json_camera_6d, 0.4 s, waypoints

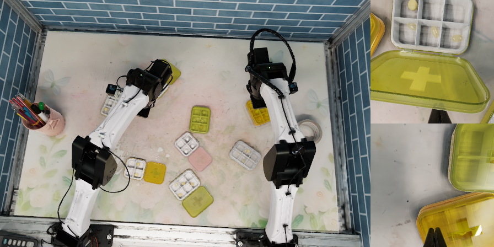R 269 -84 953, 24 21 95, 11 96 -24, 1. L -168 -63 938, -34 15 93, 26 -93 24, 1. Camera 948, 0 -23 -97
{"right": {"position": [0.269, -0.084, 0.953], "rotation": [0.965, -0.163, -0.207, 0.111, 0.964, -0.241], "gripper": 0.001}, "left": {"position": [-0.168, -0.063, 0.938], "rotation": [-0.903, -0.327, -0.279, 0.264, -0.934, 0.243], "gripper": 0.001}}

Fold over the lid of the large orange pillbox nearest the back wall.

{"right": {"position": [0.270, -0.090, 0.915], "rotation": [0.780, -0.622, -0.063, 0.577, 0.755, -0.312], "gripper": 0.027}, "left": {"position": [-0.189, -0.074, 0.928], "rotation": [-0.906, -0.324, -0.274, 0.263, -0.935, 0.237], "gripper": 0.002}}
